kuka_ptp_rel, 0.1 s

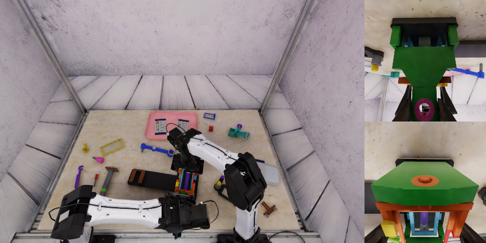R joints 40 106 85 -70 -1 48, 269 -90 100, 0 -1 -100, -17 -99 1, 82. L joints -85 105 79 -51 -43 110, 146 -69 130, 69 -12 -71, 18 98 0, 30. Camera -133 -67 892, 66 0 -75, 0 -100 0

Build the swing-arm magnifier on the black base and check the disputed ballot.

R: GRIP(78.9)
L: PTP_REL {A1 -0.09, A2 0.11, A3 -0.33, A4 0.30, A5 -0.02, A6 -0.14}
L: GRIP(26.4)
